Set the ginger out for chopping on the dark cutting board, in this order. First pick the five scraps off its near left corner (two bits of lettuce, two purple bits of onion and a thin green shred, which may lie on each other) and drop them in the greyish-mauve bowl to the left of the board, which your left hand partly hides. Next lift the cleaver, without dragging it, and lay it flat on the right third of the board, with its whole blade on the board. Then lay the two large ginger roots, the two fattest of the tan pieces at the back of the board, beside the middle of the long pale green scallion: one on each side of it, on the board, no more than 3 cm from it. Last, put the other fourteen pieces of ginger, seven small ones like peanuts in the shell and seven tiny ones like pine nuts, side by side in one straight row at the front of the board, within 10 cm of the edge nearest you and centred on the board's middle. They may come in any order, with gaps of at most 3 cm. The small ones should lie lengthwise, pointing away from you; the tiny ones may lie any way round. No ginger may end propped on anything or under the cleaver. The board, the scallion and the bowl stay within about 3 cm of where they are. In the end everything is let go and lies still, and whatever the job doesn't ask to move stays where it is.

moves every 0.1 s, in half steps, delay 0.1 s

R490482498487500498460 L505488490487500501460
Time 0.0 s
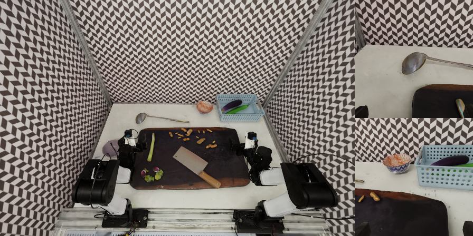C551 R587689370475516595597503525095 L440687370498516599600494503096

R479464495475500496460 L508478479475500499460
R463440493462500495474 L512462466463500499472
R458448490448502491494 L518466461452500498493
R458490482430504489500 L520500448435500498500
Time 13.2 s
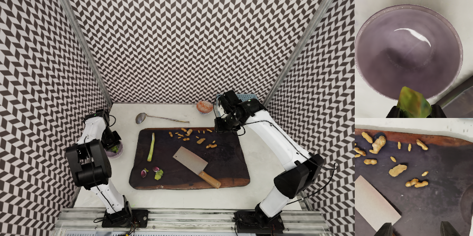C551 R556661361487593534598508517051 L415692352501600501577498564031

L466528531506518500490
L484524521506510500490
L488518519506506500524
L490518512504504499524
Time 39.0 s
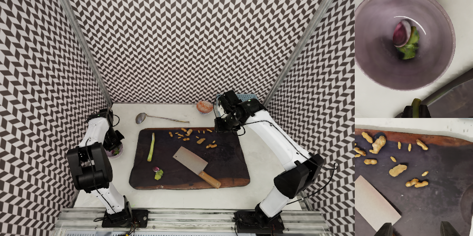C551 R556661361487593534598508517050 L419691352500600503567498575007

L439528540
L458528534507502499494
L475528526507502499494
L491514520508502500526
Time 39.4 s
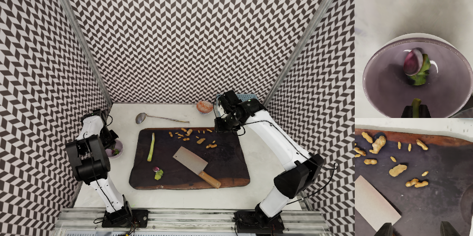C551 R556661361487593534598508517050 L410696355501600501566499575007

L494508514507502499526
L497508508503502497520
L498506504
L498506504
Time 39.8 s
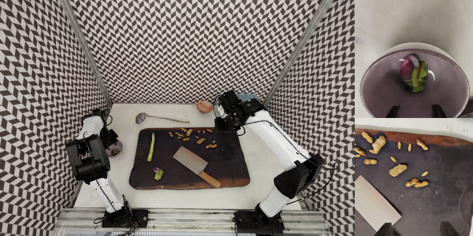C551 R556661361487593534598508517050 L410697357500600503567498574032

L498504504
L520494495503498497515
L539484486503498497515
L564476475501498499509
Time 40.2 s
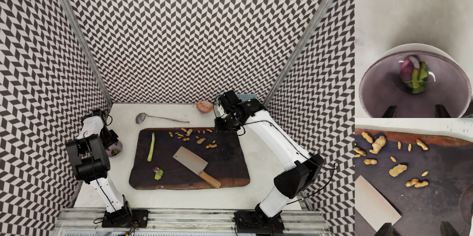C551 R556661361487593534598508517050 L410698356500600502567498574042

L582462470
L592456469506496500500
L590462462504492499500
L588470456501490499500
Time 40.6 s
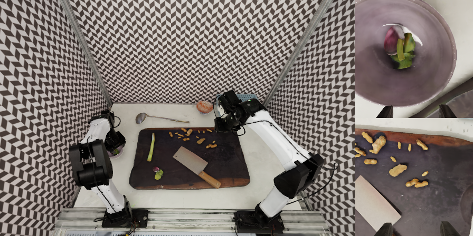C551 R556661361487593534598508517050 L421695352501600503569497572046

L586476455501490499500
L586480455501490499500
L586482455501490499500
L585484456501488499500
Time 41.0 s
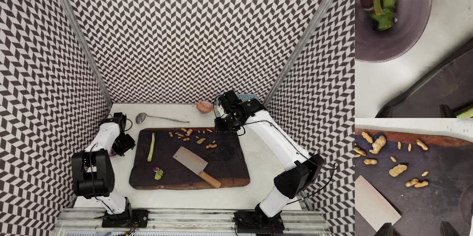C551 R556661361487593534598508517050 L435693346501600504569497573046

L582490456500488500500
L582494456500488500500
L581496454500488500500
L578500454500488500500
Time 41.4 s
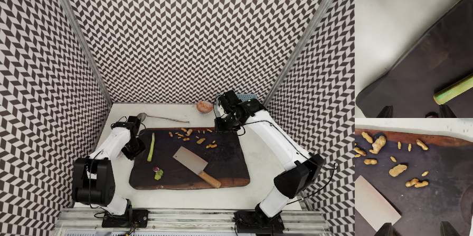C551 R556661361487593534598508517050 L449693340501600503569497573046

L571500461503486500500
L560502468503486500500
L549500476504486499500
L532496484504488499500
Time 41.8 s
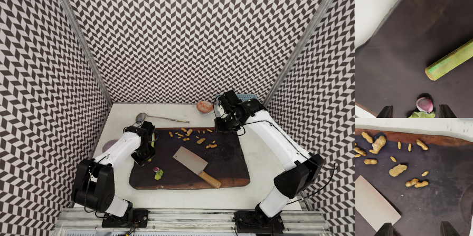C551 R556661361487593534598508517050 L461694334501600502568498573046

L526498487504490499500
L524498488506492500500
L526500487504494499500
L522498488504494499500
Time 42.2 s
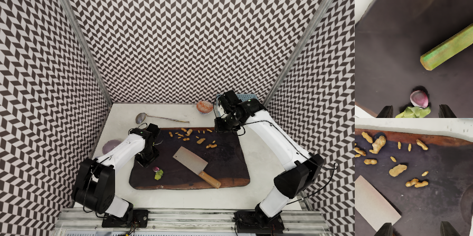C551 R556661361487593534598508517050 L466695333501600502566498575046

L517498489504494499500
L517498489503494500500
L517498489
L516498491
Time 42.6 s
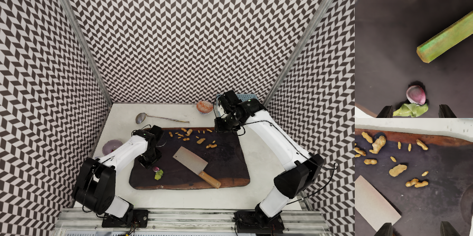C551 R556661361487593534598508517050 L468696332501600502565498576046

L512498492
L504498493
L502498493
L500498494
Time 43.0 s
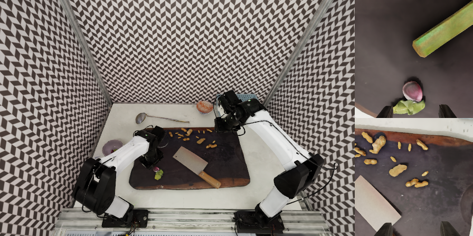C551 R556661361487593534598508517050 L470696331502600503564497576046

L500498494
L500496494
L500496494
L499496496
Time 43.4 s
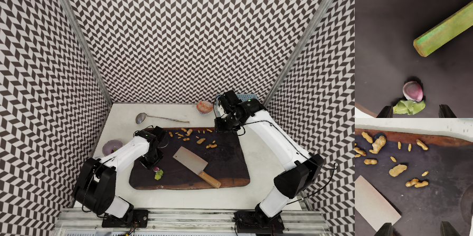C551 R556661361487593534598508517050 L470697331502600503564497577046

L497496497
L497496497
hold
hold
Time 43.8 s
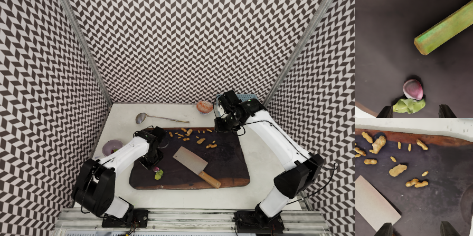C551 R556661361487593534598508517050 L470696331502600503563496577046

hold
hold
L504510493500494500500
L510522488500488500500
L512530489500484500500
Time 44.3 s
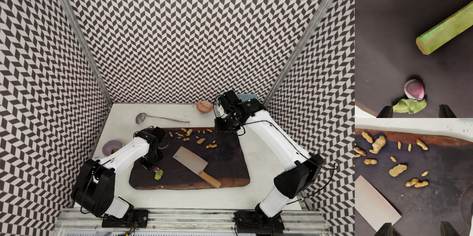C551 R556661361487593534598508517050 L470697329501600503563497578046

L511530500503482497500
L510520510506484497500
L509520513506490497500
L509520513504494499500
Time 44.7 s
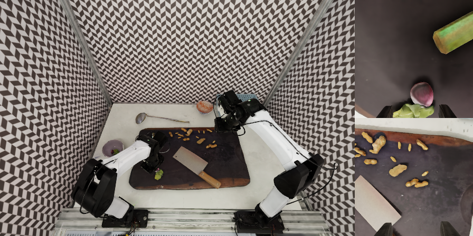C551 R556661361487593534598508517050 L471701327500600502557498582046

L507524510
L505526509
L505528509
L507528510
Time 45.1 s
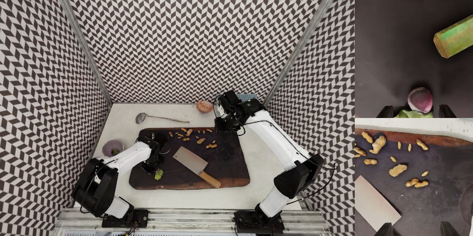C551 R556661361487593534598508517050 L471703327500600503556497583046

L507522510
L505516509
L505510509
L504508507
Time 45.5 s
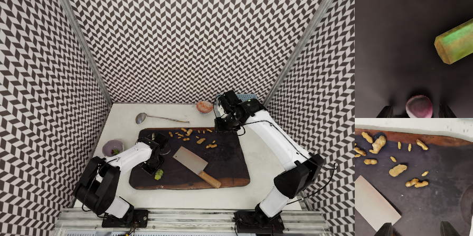C551 R556661361487593534598508517050 L472705328500600503556497583046

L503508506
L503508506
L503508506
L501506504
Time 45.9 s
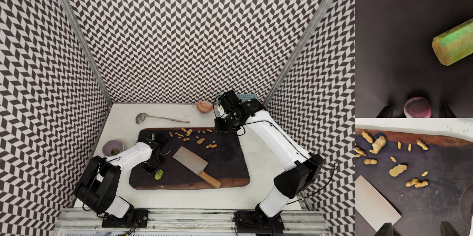C551 R556661361487593534598508517050 L472706328500600504556497583046

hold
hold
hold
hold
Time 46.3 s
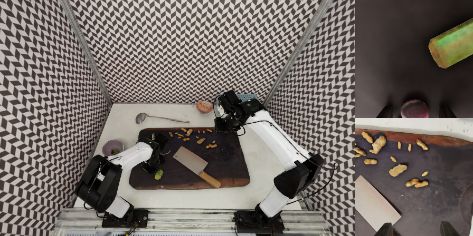C551 R556661361487593534598508517050 L472706329500600504556497583046

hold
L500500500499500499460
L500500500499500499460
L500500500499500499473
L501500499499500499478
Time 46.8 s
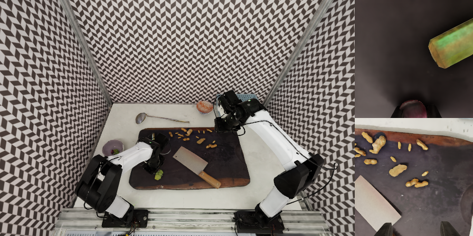C551 R556661361487593534598508517050 L472706329500600504556497583024

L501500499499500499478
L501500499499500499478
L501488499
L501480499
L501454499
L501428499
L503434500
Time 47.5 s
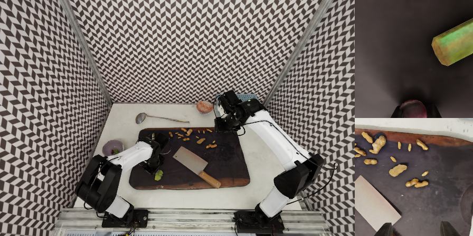C551 R556661361487593534598508517050 L472704328500600502556498583024

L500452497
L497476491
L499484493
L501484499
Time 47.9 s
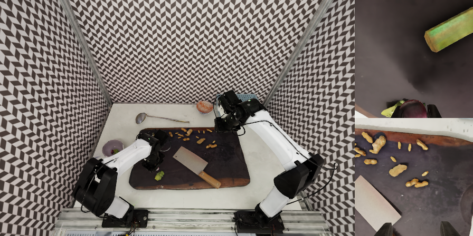C551 R556661361487593534598508517050 L472699329500600503556498583024

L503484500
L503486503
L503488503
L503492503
